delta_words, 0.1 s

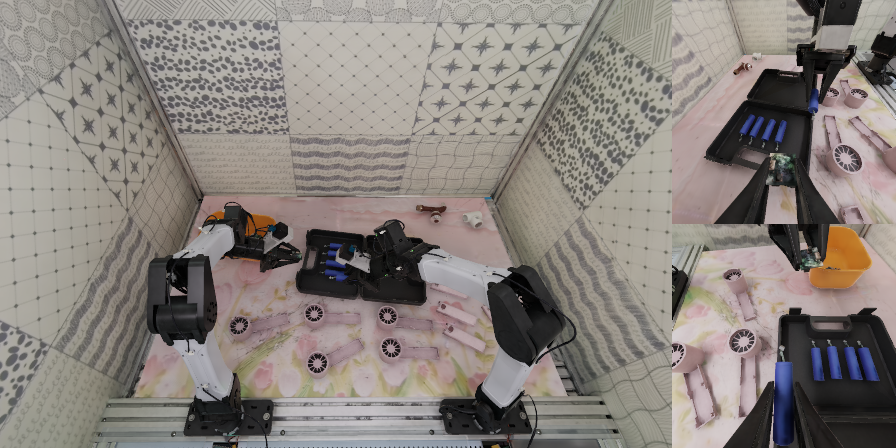R 42 766 438, -75 66 9, 13 1 99, 18. L -110 731 486, 90 43 10, 10 3 -99, 26. Camera 886, 1 77 64, 100 -1 0

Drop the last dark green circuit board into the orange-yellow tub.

R left 14 up 1 away 15 tipnear 1 tipright 2 close 13 L left 43 down 18 away 18 tipnear 5 ccw 5 tipleft 8 close 14
